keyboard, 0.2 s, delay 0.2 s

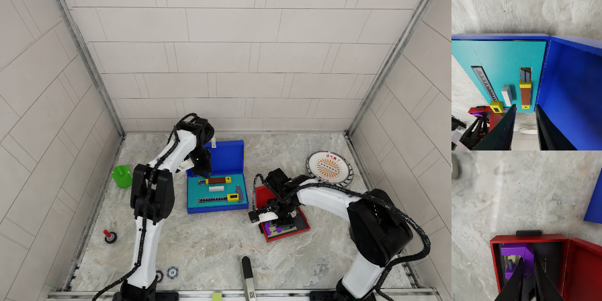R 175 851 379, -22 97 -5, -25 -1 97, 15. L -70 784 553, 21 98 2, -9 0 100, 31. Camera 886, 1 76 65, 100 -1 0

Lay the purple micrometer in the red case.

R> d1 x15 L> x1
